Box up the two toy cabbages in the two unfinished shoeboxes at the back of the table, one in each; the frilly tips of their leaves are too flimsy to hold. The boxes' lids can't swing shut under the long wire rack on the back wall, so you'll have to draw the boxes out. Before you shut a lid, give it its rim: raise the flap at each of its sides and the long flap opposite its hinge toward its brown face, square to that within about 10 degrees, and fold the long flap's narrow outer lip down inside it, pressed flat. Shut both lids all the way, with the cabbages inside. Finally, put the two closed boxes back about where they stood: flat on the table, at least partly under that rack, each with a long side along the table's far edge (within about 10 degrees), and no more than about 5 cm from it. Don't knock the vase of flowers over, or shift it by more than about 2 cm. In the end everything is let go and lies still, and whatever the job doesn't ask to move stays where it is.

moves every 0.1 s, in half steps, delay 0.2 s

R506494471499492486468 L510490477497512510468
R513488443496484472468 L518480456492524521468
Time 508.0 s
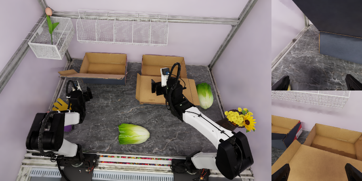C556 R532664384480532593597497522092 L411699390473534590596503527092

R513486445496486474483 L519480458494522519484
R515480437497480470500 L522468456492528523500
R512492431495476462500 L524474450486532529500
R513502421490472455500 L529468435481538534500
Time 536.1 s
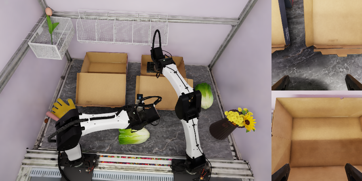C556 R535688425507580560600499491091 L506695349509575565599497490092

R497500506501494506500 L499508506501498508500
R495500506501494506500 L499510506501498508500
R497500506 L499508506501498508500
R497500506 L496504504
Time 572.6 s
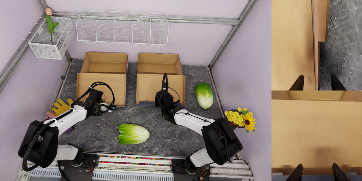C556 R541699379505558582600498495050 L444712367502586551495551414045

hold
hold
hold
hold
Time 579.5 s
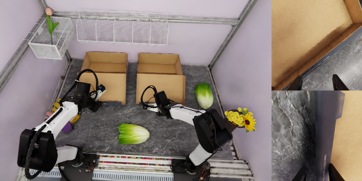C556 R541720369502584554505446584037 L445702368526582550579512439050

L499452560554450473500
L497450560556448473500
L495446559558448473500
L493444559558448471500
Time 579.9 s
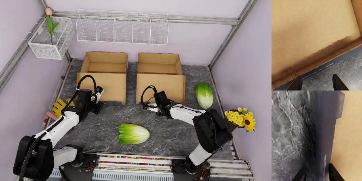C556 R541720368502584554505446584037 L445704369522572566590512458050

L491442557560446471500
L489438557560446469500
L491460557560454471500
L489482557562460475500
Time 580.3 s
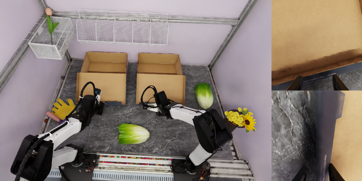C556 R541720368502584554505446584037 L446705371513559579597509477050

L489490557554470479500
L490486553545478482500
L495464555539484485500
L497454556537488485500
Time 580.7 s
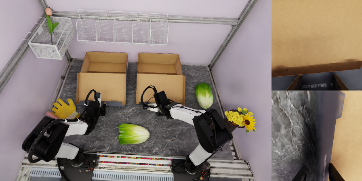C556 R541720368502584554505446584037 L445715375506550586599507490050

L499460554531490487500
L497468554525490490500
L499476554521490490500
L498480550519492490500
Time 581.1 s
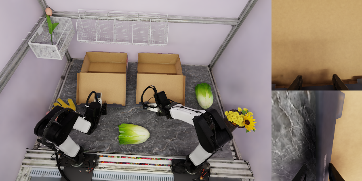C556 R541720368502584554505446584037 L445716379505546589600505492050

L498478542519492492500
L495474535519494492500
L496448528517494493500
L496428526513494493500
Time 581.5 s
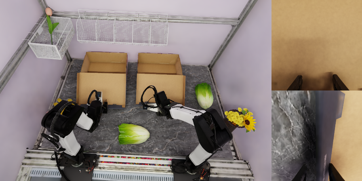C556 R541720368502584554505446584037 L445719382505546589600504493050

L498412520505494494500
L497412516499492494500
L495434506492492495500
L490468501488492497500
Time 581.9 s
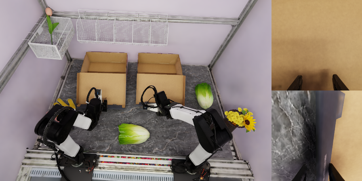C556 R541720368502584554505446584037 L446709383506545589600502492050

L490482497486494499500
L492478501488494499500
L495462508494492497500
L495452514500492496500
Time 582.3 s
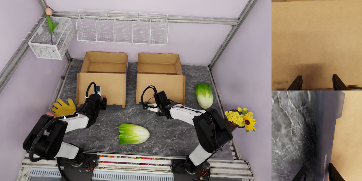C556 R541720368502584554505446584037 L445708380505556582600503492050

L495452514502492496500
L495456512500494496500
L497454516502494496500
L498456520507492493500
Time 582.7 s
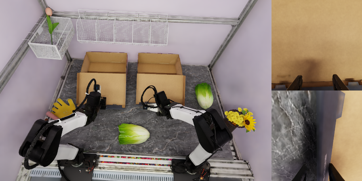C556 R541720368502584554505446584037 L445706378504562579600503492050

L498460522512492495500
L496464524514492495500
L498460528516494495500
L499456530519494492500
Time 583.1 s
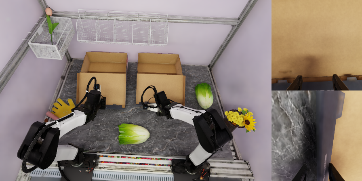C556 R541720368502584554505446584037 L445706377504565575600503492050

L499454532519492492500
L501456532519494492500
L502462528518494495500
L500474518512496497500
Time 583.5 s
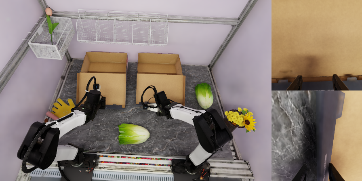C556 R541720368502584554505446584037 L445704379504563577600502493050

L497488508506496499500
L496496504
hold
hold
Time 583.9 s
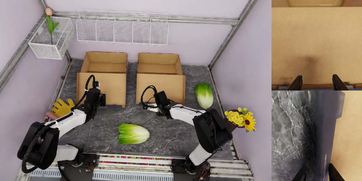C556 R541720368502584554505446584037 L445701381504559580600500495050

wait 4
L500504498
L500504498
L500504498
L500504498
R501498508500500500464 L501506494495512510486
R501498514500500500464 L501508488492524519486
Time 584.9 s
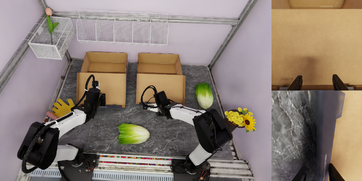C556 R541720368502584554505446584037 L445700381503559581600500496050

R501498512500500500485 L503510484488536527492
R501502506498500500495 L506510481485542531500
R501500506498500500495 L510508479485546533500
R501500506498500500495 L512510477483548534500
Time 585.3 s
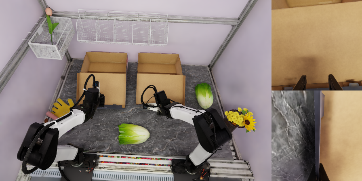C556 R541720369503583555504445583005 L443701381505562578599510486037

R501500506 L510512473483550534500
R501500506 L510514473483550534500
R499474492484500501495 L510514473483548534500
R500446480468500501495 L510514473483548532500
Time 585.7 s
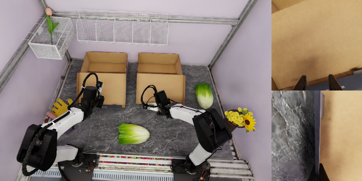C556 R541720370503583555504445583005 L443702379509568572591524466037

R500444476468500501495 L510512475486538525500
R502438456464500501495 L508514475486536523500
R503438436460500501495 L508516475484538525500
R503440440464500501495 L508514477486534521500
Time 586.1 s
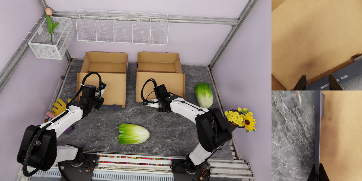C556 R540713369502590543504457590005 L444702377511574567580533450037

R506438425464500501495 L508514479486534521500
R507440411464500501495 L508520475482536524500
R507444417468502503496 L506522475484534521500
R508448405472502502496 L506522475482534522500
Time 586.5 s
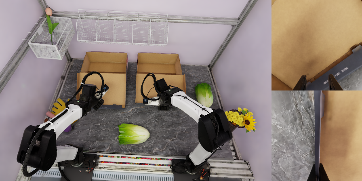C556 R540705363502596529504471596005 L444702375511577562568540438037

R505454397476504502495 L506524473482536524500
R504462403480504502495 L506522475482532520500
R504470399486504503495 L508520475482534522500
R505482395490504503495 L508522473482536522500
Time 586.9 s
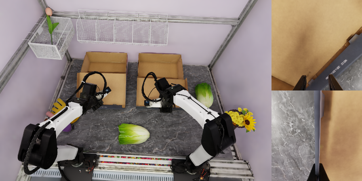C556 R540698352502598518505482598005 L443703374510581557554544428037

R504488405492504503495 L508522473482534520500
R503488436494504502495 L508522471480536524500
R501490468 L507522469478540526500
R502494482 L507522467478544530500
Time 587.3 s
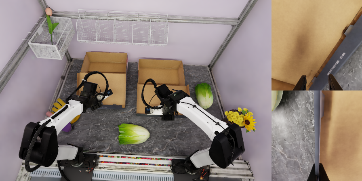C556 R541697339501599514505486599005 L443704373508586551537545419037

R503494484 L505524465477546534500
R501494484 L505530463479546536500
R501494484 L505534463481546536500
R501494486 L503552468494536529500
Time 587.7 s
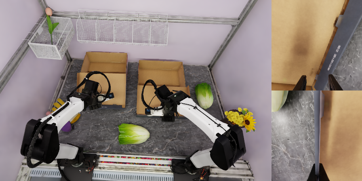C556 R541697339501599513506486599005 L443705371505589545517544412037

R501494490 L502568476508526521500
R499496494 L500564478509518513500
L503554490517512507500
L511534507524508502500
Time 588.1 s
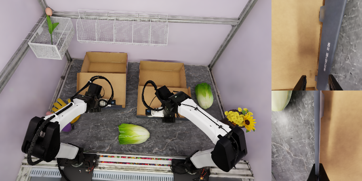C556 R541696337501599512507487599005 L442714367499590544500544410037

L512534505526508500500
L513526511518506498500
L511516517510506499500
L512512521506506498500
